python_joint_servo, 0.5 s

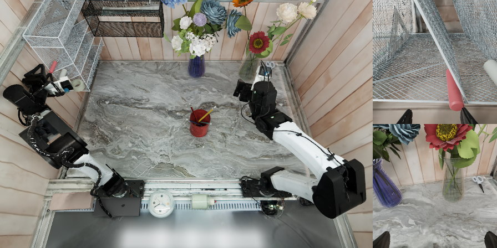R joints 22 64 41 4 26 14, 367 -236 252, 95 -8 -30, -11 -99 -10, 94. L joints 49 97 57 43 45 90, 400 584 289, 100 7 3, 3 4 -100, 49. Camera -158 26 881, 48 0 -88, 0 -100 0
right.servo_j([0.389, 1.115, 0.717, 0.074, 0.448, 0.241])
right.gripper.move(0.094)
left.servo_j([0.855, 1.694, 1.002, 0.744, 0.781, 1.571])
left.gripper.move(0.049)

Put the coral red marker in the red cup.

left.servo_j([0.845, 1.731, 1.001, 0.733, 0.789, 1.573])
left.gripper.move(0.050)
